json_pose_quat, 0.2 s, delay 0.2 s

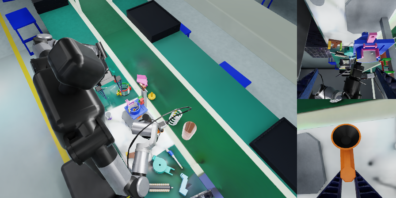R 301 -165 82, 34 16 -93, -7 -98 -19, 22. L 213 138 232, 0 -68 -73, 100 2 -2, 103. Camera 26 -536 1228, 29 45 -84, 83 -55 0
{"right": {"position": [0.301, -0.165, 0.082], "rotation": [0.091, -0.981, 0.050, -0.166], "gripper": 0.022}, "left": {"position": [0.213, 0.138, 0.232], "rotation": [0.256, 0.650, 0.665, -0.262], "gripper": 0.103}}

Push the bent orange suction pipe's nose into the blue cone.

{"right": {"position": [0.308, -0.143, 0.071], "rotation": [0.205, -0.949, 0.107, -0.212], "gripper": 0.008}}
